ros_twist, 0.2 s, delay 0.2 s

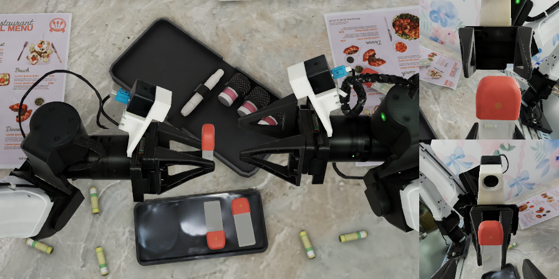R 251 -58 212, 0 100 -1, 90 -1 -45, 57. L 236 0 178, -1 -100 -1, -90 1 44, 25. Camera 3 -4 850, 36 0 -93, 0 -100 0

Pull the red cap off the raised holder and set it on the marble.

right_twist: {linear: {x: 0.002, y: 0.067, z: -0.005}, angular: {x: 0.01, y: 0.00, z: 0.03}}
right_gripper: {position: 0.057}
left_twist: {linear: {x: 0.000, y: 0.000, z: 0.000}, angular: {x: 0.00, y: 0.00, z: 0.00}}
left_gripper: {position: 0.000}
